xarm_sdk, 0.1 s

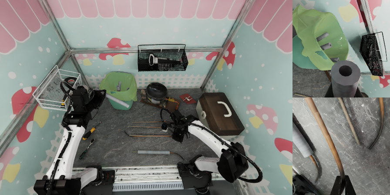R 187 -208 95, 4 7 -100, 88 -48 0, 5. L 389 236 362, 89 -30 -33, 14 -50 85, 18. Camera -108 29 908, 63 -6 -77, -8 -100 2
right.set_servo_cartesian([186.8, -208.3, 95.5, -179.8, -4.6, 61.3])
right.set_gripper_position(43)
left.set_servo_cartesian([388.9, 236.2, 362.4, 111.2, -24.1, 62.4])
left.set_gripper_position(165)

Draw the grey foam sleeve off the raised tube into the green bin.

right.set_servo_cartesian([188.0, -197.5, 71.6, -179.2, -4.9, 64.9])
right.set_gripper_position(0)
left.set_servo_cartesian([396.2, 241.2, 427.0, 113.6, -38.7, 62.8])
left.set_gripper_position(47)
